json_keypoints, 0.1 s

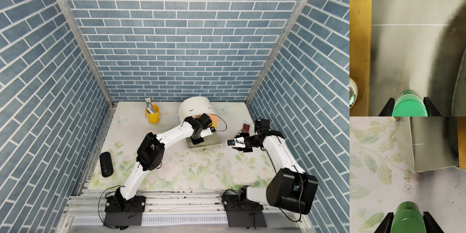R 275 -298 141, 35 39 -85, 92 6 40, 33. L 342 -93 94, 28 -20 -94, -94 -27 -22, 33. Camera -128 59 881, 64 -2 -77, -1 -100 1
{"right": {"points": [233.8, -345.5, 243.5, 251.3, -299.7, 130.8, 299.6, -296.8, 151.8]}, "left": {"points": [308.9, -68.9, 206.9, 317.3, -99.7, 88.2, 366.7, -85.4, 99.7]}}

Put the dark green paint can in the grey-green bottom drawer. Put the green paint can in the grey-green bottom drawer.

{"right": {"points": [233.9, -345.4, 243.6, 257.9, -299.3, 133.7, 292.9, -297.2, 148.9]}, "left": {"points": [308.7, -69.4, 191.7, 319.4, -96.8, 73.5, 359.2, -86.1, 82.1]}}
